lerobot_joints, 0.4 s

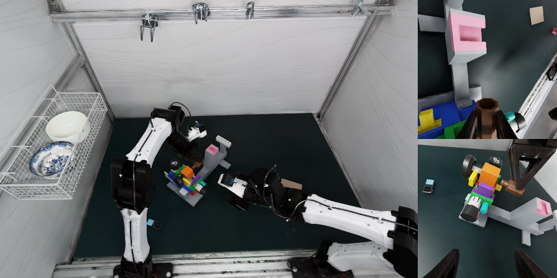R joints 53 72 43 -1 -1 -20, 231 9 172, 49 69 -52, 87 -41 28, 64. L joints -16 118 111 -82 34 24, 362 113 167, -12 -54 -83, -60 -63 49, 24. Camera -129 82 875, 64 -2 -77, -4 -100 -1
{"right_j1.pos": 52.6, "right_j2.pos": 72.0, "right_j3.pos": 42.7, "right_j4.pos": -1.5, "right_j5.pos": -1.4, "right_j6.pos": -19.5, "right_grip.pos": 72, "left_j1.pos": -15.6, "left_j2.pos": 117.6, "left_j3.pos": 111.2, "left_j4.pos": -81.6, "left_j5.pos": 33.6, "left_j6.pos": 23.8, "left_grip.pos": 27}

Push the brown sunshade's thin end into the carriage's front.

{"right_j1.pos": 52.6, "right_j2.pos": 72.0, "right_j3.pos": 42.7, "right_j4.pos": -1.5, "right_j5.pos": -1.4, "right_j6.pos": -19.5, "right_grip.pos": 73, "left_j1.pos": -14.7, "left_j2.pos": 116.1, "left_j3.pos": 108.8, "left_j4.pos": -81.6, "left_j5.pos": 33.8, "left_j6.pos": 24.2, "left_grip.pos": 13}
